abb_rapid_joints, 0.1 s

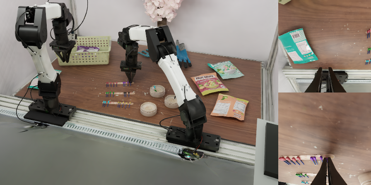R joints 48 144 126 -73 -3 33, 318 59 20, -6 3 -100, 24 -97 -5, 5. L joints 10 75 61 -74 1 11, 212 343 141, 4 0 -100, -1 -100 0, 15. Camera -916 -390 828, 79 26 -56, 31 -95 0
T_ROB_R: MoveAbsJ [47.7,144.0,126.3,-73.1,-3.4,33.2], vmax, fine, tool0;
T_ROB_R: g_MoveTo 4.6;
T_ROB_L: MoveAbsJ [10.0,74.8,61.5,-73.9,0.5,10.7], vmax, fine, tool0;
T_ROB_L: g_MoveTo 14.9;

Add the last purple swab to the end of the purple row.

T_ROB_R: MoveAbsJ [47.7,144.4,126.7,-74.2,-3.9,33.1], vmax, fine, tool0;
T_ROB_R: g_MoveTo 3.0;
T_ROB_L: g_MoveTo 16.1;
